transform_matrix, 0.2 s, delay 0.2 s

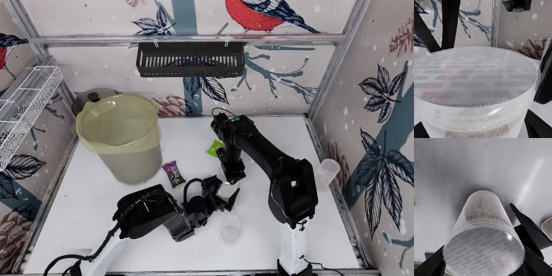R 341 -135 125, 1 2 -100, -96 -28 -2, 84. L 329 -132 59, 77 -64 -3, -64 -77 0, 95. Camera -128 -56 873, 65 0 -76, -1 -100 -1
right matrix: 0.278 -0.961 0.012 0.341 -0.960 -0.278 0.019 -0.135 -0.015 -0.016 -1.000 0.125; gripper: 0.084
left matrix: 0.017 -0.643 0.766 0.329 -0.020 -0.766 -0.642 -0.132 1.000 -0.005 -0.026 0.059; gripper: 0.095

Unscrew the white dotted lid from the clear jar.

right matrix: 0.277 -0.961 0.012 0.341 -0.961 -0.277 0.019 -0.135 -0.015 -0.017 -1.000 0.125; gripper: 0.068
left matrix: 0.019 -0.643 0.766 0.329 -0.025 -0.766 -0.642 -0.132 1.000 -0.006 -0.031 0.057; gripper: 0.092
